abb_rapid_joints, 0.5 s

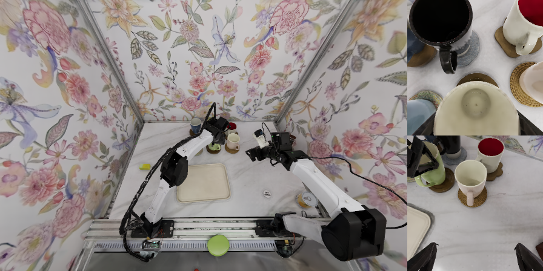R joints 7 73 56 -30 -13 -14, 350 -228 177, 63 29 -72, 42 -91 1, 94. L joints -39 136 126 -52 -16 -24, 476 -14 115, 54 -7 -84, -17 -98 -2, 80. Camera -62 60 793, 64 0 -77, 0 -100 0
T_ROB_R: MoveAbsJ [6.6,73.3,56.0,-30.0,-12.7,-13.8], vmax, fine, tool0;
T_ROB_R: g_MoveTo 94.3;
T_ROB_L: MoveAbsJ [-39.1,135.5,126.3,-52.0,-15.8,-24.1], vmax, fine, tool0;
T_ROB_L: g_MoveTo 79.9;

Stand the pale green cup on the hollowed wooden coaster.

T_ROB_R: MoveAbsJ [6.7,73.1,55.8,-30.6,-12.8,-13.9], vmax, fine, tool0;
T_ROB_R: g_MoveTo 95.2;
T_ROB_L: MoveAbsJ [-39.1,135.9,128.4,-50.5,-15.9,-24.0], vmax, fine, tool0;
T_ROB_L: g_MoveTo 59.1;
